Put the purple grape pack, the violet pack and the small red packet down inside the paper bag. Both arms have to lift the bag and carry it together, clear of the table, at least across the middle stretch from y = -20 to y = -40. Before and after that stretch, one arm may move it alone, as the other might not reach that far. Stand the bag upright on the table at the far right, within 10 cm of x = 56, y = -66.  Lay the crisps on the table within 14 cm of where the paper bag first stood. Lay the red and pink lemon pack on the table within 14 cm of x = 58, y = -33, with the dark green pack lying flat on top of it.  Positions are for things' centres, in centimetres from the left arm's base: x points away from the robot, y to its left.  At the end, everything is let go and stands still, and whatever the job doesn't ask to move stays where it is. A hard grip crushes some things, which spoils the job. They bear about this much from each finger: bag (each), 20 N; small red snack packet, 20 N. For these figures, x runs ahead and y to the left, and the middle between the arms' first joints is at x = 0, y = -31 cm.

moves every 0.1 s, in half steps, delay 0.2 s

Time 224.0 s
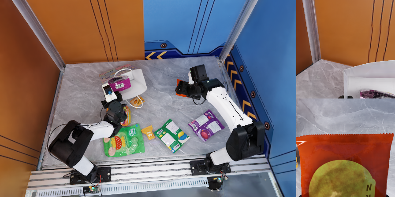C559 R542689381472585544592537486075 L443679382451495587587499549003

R432478509495536531500
R430480512497536528500
R428480516499536527500
R427480518500534525500
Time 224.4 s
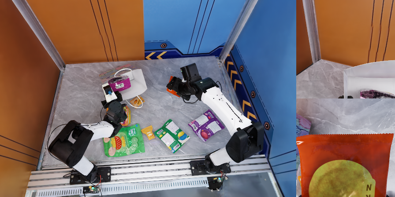C559 R530683379465582546581551471075 L443679382451495587587499549003

R423482516500534525500
R421482517502536526500
R416484514502536526500
R413484510503536524500
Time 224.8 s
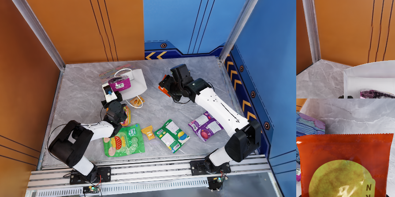C559 R518679378462578550569560459075 L443679382451495587587499549003

R414484513503538524500
R412484512503538524500
R440492515503532520500
R441494514503532520500
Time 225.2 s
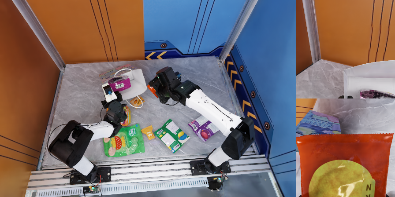C559 R503676376460574554556567451075 L443679382451495587587499549003

R436492513503532520500
R417488510504534522500
R432494509504526518500
R436500513504528518500
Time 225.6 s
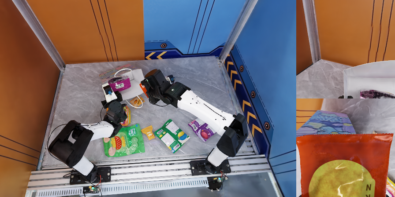C559 R492673375460570559543571444075 L443679382451495587587499549003

R435504520502530517500
R439516533504524514500
R448530538505516507500
R468548551506512501500
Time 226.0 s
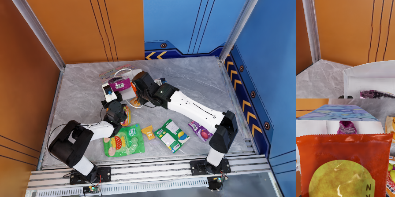C559 R481671375460566563530575441075 L443679382451495587587499549003

R471548559507508499500
R469548563509504500500
R472544565510502498500
R475540559510500498500
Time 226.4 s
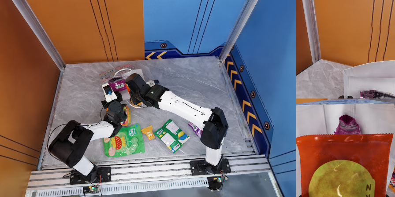C559 R476679380461566564528575440075 L443679382451495587587499549003

R479526543510500498500
R481524535507498499500
R482522533505498498500
R482524533
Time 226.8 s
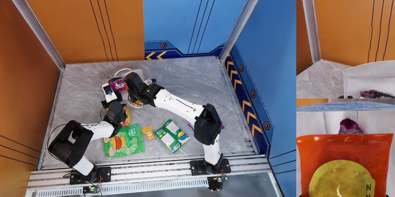C559 R474683385462565566527576441075 L443679382451495587587499549003

R485530533
R487534529
R488532527
R487530529
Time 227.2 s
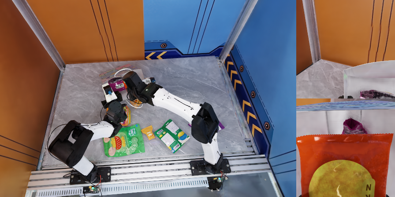C559 R472684388462564566527576441075 L443679382451495587587499549003

R488528527
R488524523
R491522518
R491520516502498496514
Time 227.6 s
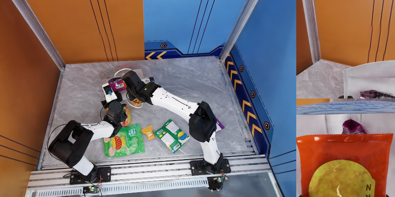C559 R471686390462564566527576441075 L443679382451495587587499549003

R492520514502498496509
R492520514
R495524513
R496524512
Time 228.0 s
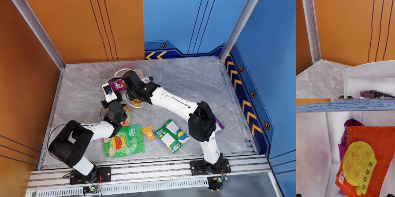C559 R471685390461564566527577442084 L443679382451495587587499549003

R498514508
R500502504
R499496502
R500496500
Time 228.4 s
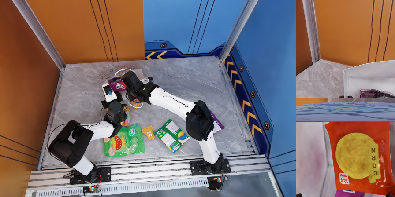C559 R470689392462565566529576442084 L443679382451495587587499549003

hold
hold
hold
hold
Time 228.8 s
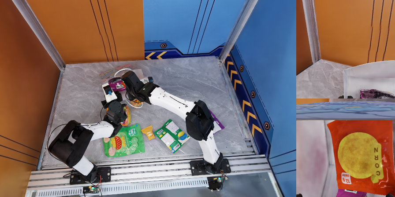C559 R470688392462564566529576442084 L443679382451495587587499549003

R515474472
R531450446499502502500
R549432426497500501500
R562412418497500501500
R570418424498492495500
R579446433497484485500
R565482451494484481500
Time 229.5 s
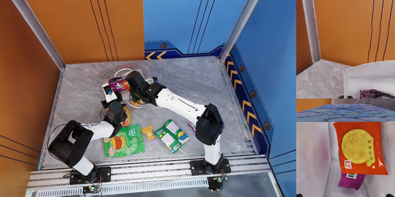C559 R478676383460563567528578443084 L443679382451495587587499549003

R568498457494476474500
R579500463495470470500
R577500466495470472500
R580486461496466473500
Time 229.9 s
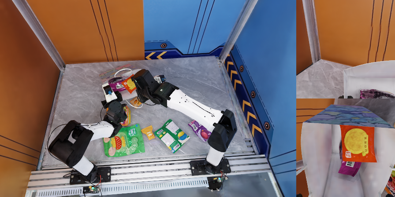C559 R487672378459567562540574446084 L443679382451495587587499549003

R579482458499462472500
R570492458496466473500
R575494457497464471500
R579496454495462470500
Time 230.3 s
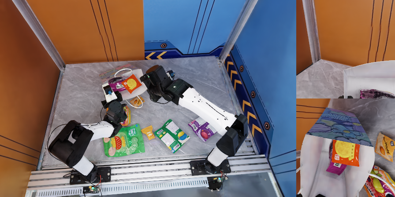C559 R499668376458571557554570453084 L443679382451495587587499549003

R569500455494466474500
R577502453495464472500
R579504449495460470500
R570506454495464475500
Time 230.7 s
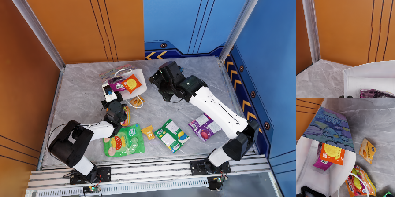C559 R510666373459576551568563462084 L443679382451495587587499549003

R575510449495462475500
R575518445495460472500
R569522448495464475500
R571526447495462475500
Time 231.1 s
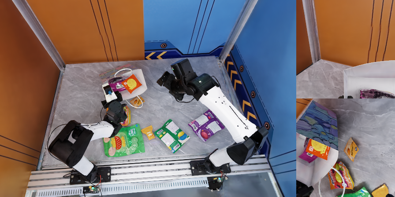C559 R522665369461580545580554473084 L443679382451495587587499549003

R575530445495460475500
R569530448494464477500
R570534446494462477500
R569538444494460477500
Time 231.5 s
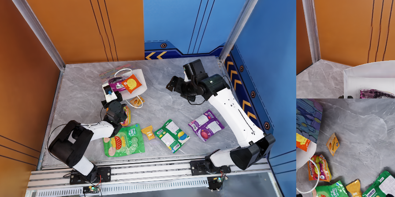C559 R534668366465584540589544485084 L443679382451495587587499549003

R568540446493462478500
R566544445493462478507
R564548444495460479507
R564552444495462479505
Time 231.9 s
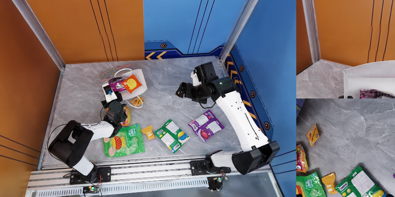C559 R545672361469588535594534499086 L443679382451495587587499549003

R564554444495462479500
R563552445497460480500
R563556445497460480500
R542542455496468486500
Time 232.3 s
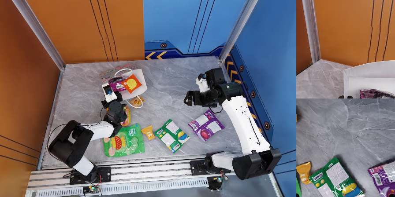C559 R557680356474592530597523512091 L443679382451495587587499549003

R540542455496468486500
R544544456496468486500
R557556449495466484500
R541542458495472488500
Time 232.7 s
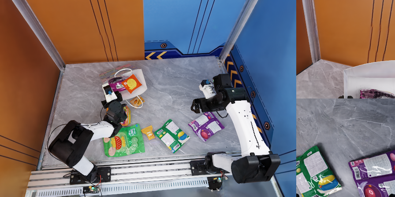C559 R566687352479594526596515525091 L443679382451495587587499549003

R540542460498468487500
R546546461499468486500
R559556454498468483500
R543542462498472487500
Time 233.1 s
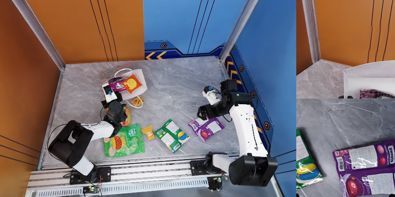C559 R575693348482596524593508536091 L443679382451495587587499549003

R536548471498472487500
R529554475499472488500
R529562475498476487500
R519544478498482492500
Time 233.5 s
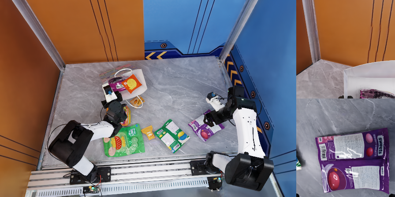C559 R583701345487597522589502546091 L443679382452495587587499549003

R507534490500486496500
R498534495501492498500
R492540494
R491538491
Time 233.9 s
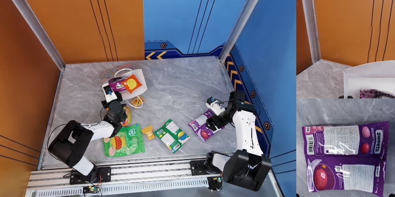C559 R586707344489597522585498552091 L443679382452495587587499549003

R492530494
R490528493
R490528490494500503500
R489530487492500502500
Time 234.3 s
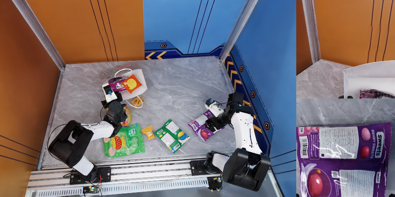C559 R586711345490597523585496552091 L443679382452495587587499549003

R487530486492498502500
R487524486492498502500
R488518484492500502500
R488514484494500503500
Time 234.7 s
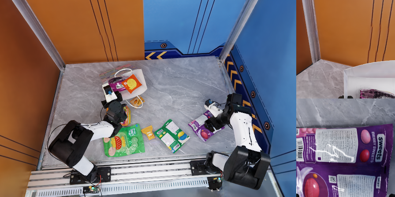C559 R586713346490597523585496553091 L443679382452495587587499548003

R487514482491500504500
R488514480491500504500
R486514479491500504500
R488512480491500504500
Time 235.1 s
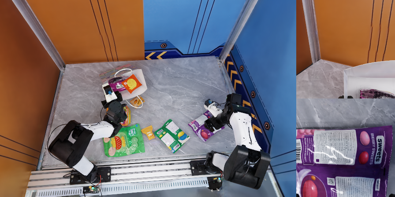C559 R586714346490597524584495553091 L443679382452495587587499548003

R490506485494502503500
R494502490
R497500494
R498500495
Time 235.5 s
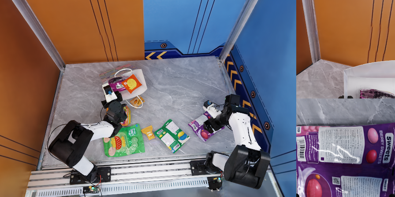C559 R585715344489597521585498553091 L443679382452495587587499548003

hold
hold
hold
hold
